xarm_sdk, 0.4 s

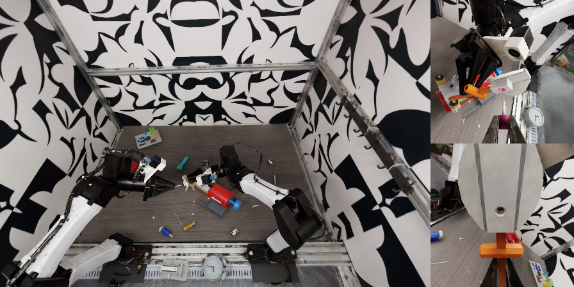R 226 30 252, -19 98 -11, 73 22 64, 7. L 167 81 305, 8 -91 -40, -92 -22 33, 10. Camera -133 -87 921, 62 1 -78, 0 -100 -2
right.set_servo_cartesian([225.7, 29.9, 252.3, 99.7, -49.2, -176.3])
right.set_gripper_position(68)
left.set_servo_cartesian([167.3, 81.1, 304.5, 140.5, -59.0, -41.1])
left.set_gripper_position(92)

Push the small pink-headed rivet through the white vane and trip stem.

right.set_servo_cartesian([225.8, 29.9, 252.6, 99.7, -49.1, -176.2])
right.set_gripper_position(0)
left.set_servo_cartesian([167.8, 80.0, 306.7, 140.7, -59.8, -41.5])
left.set_gripper_position(0)
